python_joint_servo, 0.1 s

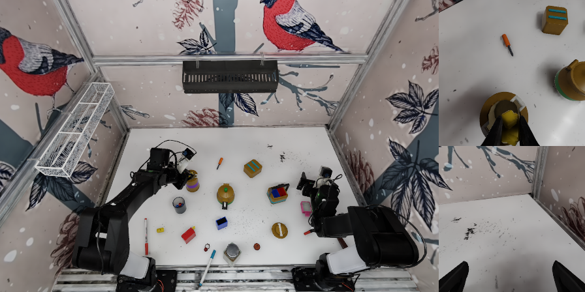R joints -2 87 11 62 14 3, 355 -353 98, 94 -25 -25, -26 -96 -1, 91. L joints -8 85 53 -18 27 27, 362 175 121, 48 -51 -71, -71 -70 3, 18. Camera -119 49 883, 64 0 -77, -1 -100 -1
right.servo_j([-0.035, 1.511, 0.199, 1.078, 0.237, 0.054])
right.gripper.move(0.091)
left.servo_j([-0.132, 1.491, 0.921, -0.319, 0.470, 0.467])
left.gripper.move(0.018)

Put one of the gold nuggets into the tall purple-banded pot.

left.servo_j([-0.128, 1.487, 0.930, -0.274, 0.478, 0.462])
left.gripper.move(0.013)
